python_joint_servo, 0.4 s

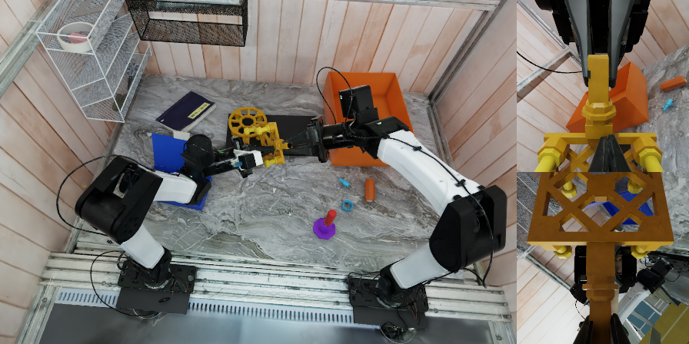R joints 27 88 73 -31 -55 92, 285 -16 257, 1 91 -40, -68 -29 -67, 15. L joints -25 90 29 65 44 39, 298 31 215, 35 -94 5, -69 -29 -66, 0. Camera -186 33 894, 52 3 -85, 7 -100 1
right.servo_j([0.464, 1.539, 1.271, -0.535, -0.954, 1.603])
right.gripper.move(0.015)
left.servo_j([-0.434, 1.572, 0.511, 1.131, 0.760, 0.672])
left.gripper.move(0.000)

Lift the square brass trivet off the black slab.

right.servo_j([0.476, 1.539, 1.269, -0.534, -0.994, 1.602])
right.gripper.move(0.000)
left.servo_j([-0.404, 1.480, 0.472, 1.109, 0.800, 0.663])
